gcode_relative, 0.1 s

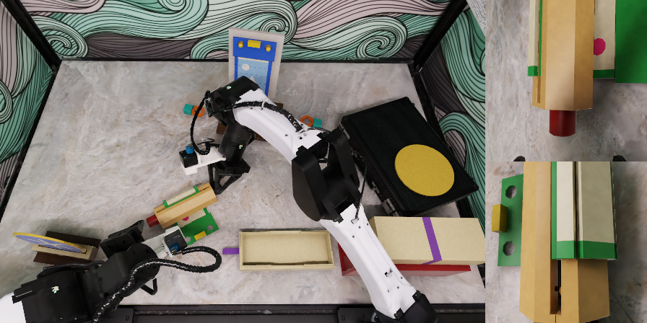R 299 49 39, -55 35 -76, 81 46 -37, 24. L 173 191 70, 72 -9 -69, -66 -39 -64, 55. Camera 11 -5 708, 47 -1 -88, 0 -100 1

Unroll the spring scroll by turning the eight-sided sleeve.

T1 G91 G1 X-0.1 Y0.3 Z0.0 A0.0 B0.0 C0.0 S0.0
T2 G91 G1 X1.9 Y0.0 Z-1.0 A0.0 B0.0 C0.0 S56.6
